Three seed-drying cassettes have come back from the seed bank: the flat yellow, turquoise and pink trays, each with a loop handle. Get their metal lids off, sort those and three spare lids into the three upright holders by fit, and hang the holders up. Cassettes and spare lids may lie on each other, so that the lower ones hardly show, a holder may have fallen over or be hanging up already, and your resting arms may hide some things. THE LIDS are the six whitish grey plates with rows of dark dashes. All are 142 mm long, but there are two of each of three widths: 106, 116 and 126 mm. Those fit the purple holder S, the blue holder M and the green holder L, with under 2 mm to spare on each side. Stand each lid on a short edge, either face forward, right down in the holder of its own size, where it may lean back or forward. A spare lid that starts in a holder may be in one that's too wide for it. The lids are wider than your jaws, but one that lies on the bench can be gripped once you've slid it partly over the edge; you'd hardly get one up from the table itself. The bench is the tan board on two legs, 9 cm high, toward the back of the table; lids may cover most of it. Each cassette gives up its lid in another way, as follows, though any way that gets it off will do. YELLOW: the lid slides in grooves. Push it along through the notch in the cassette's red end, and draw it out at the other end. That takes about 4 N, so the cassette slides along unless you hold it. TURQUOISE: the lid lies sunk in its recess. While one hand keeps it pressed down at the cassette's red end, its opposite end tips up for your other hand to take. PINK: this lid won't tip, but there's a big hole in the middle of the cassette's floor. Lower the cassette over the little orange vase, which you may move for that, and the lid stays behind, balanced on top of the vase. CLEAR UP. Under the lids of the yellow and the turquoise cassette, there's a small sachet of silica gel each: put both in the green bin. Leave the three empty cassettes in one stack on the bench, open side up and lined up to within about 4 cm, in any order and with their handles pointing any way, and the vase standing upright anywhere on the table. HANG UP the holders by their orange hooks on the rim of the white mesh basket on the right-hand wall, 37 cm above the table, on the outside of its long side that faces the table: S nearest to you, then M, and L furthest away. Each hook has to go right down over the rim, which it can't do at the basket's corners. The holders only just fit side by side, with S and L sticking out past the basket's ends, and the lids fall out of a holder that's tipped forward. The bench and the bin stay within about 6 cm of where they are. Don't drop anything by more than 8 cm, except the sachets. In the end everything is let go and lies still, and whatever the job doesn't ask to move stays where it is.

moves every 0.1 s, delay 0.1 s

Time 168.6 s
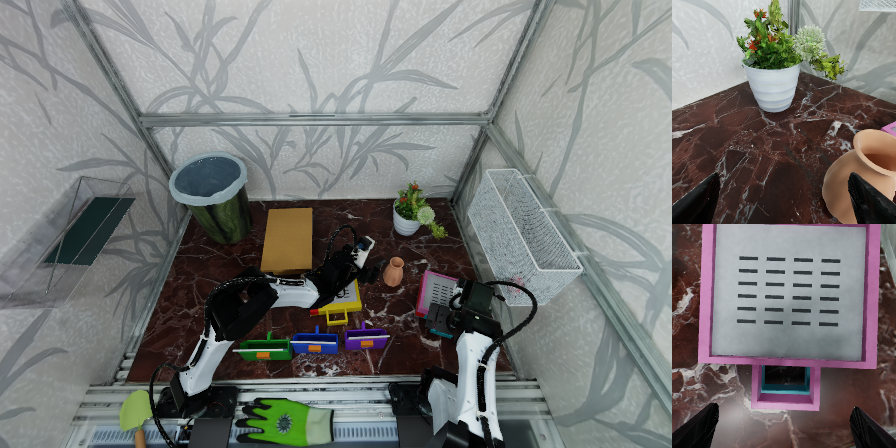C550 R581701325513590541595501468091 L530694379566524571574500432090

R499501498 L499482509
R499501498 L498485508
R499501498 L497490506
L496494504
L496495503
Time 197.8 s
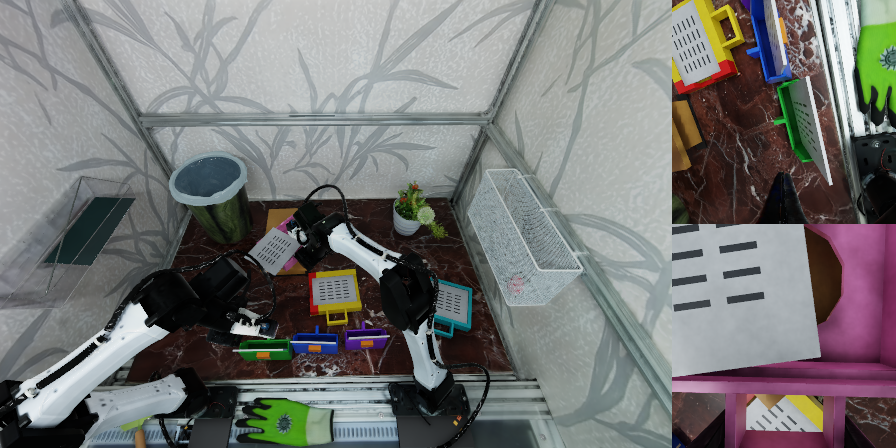C550 R480693373471592525566500575064 L450672310529595512480518404000

R490497501501497502490
R492498501
R496499501
hold
hold
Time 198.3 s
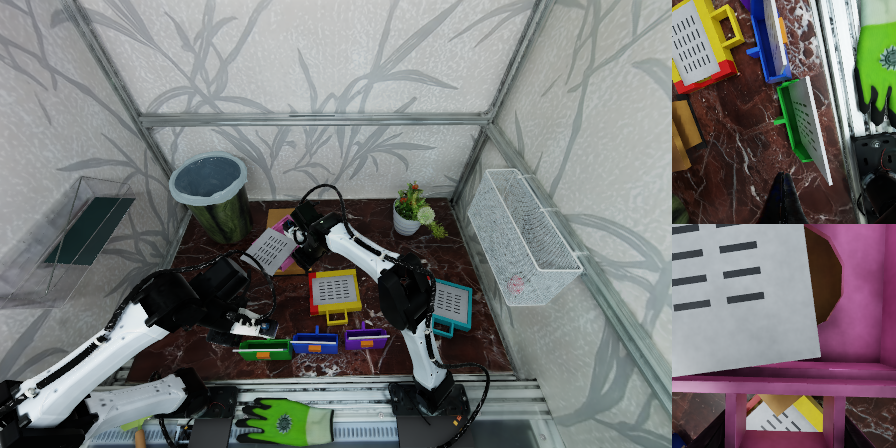C550 R477693373469592525564501577064 L450672310529595512480518404000

hold
L501502505503503498500
L503503510506507495500
L503506519512509491500
L505505527517510486500
L507504533521511483500
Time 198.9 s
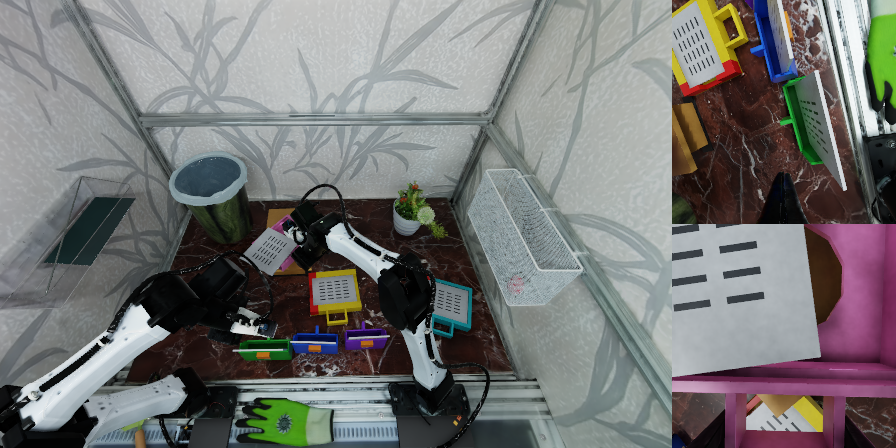C550 R477693373469592525564501577064 L449675313532593516477524406000

L511502536524512482500
L514500538525512481540
L514498539526512481540
L514495540527512480526
L513492540529513480500
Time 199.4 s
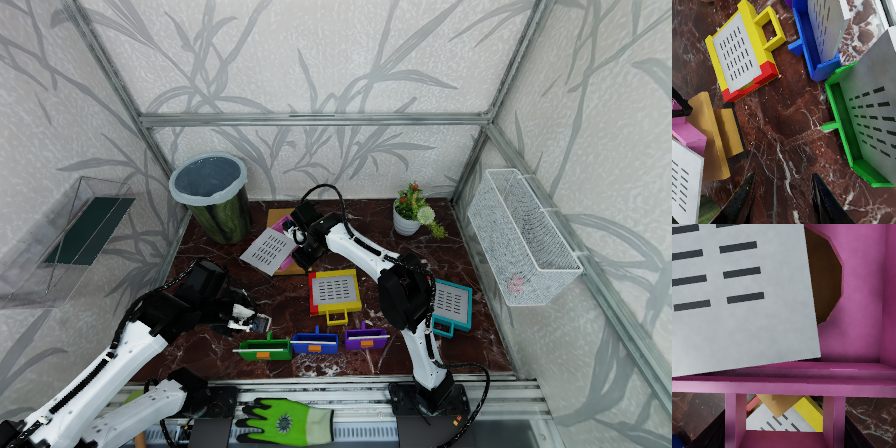C550 R477693373469592525564501577064 L448682323547583531477546414039

L512489538530513480500
L511487536531513481500
L509484534531513481500
L507483533532513482500
L504482530532513482500
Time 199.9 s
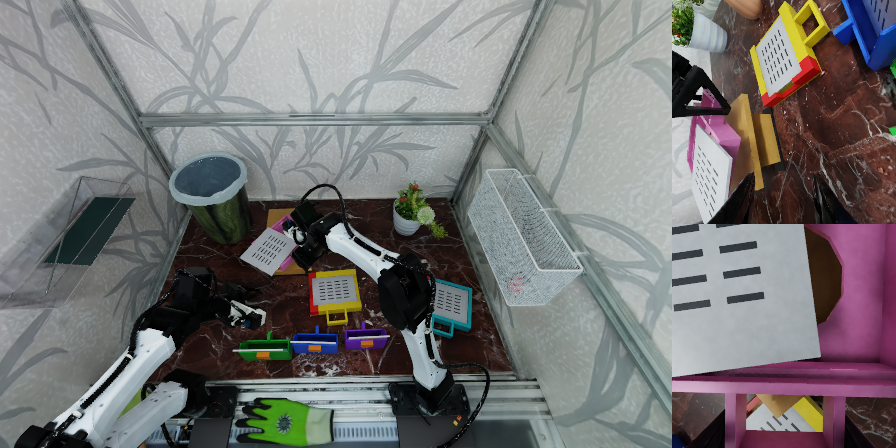C550 R477693373469592525564501577064 L447687337565559548483573433041

L502482527532513483500
L499480523532513484500
L497476520533513485500
L494475517532512487500
L493474515532511489500
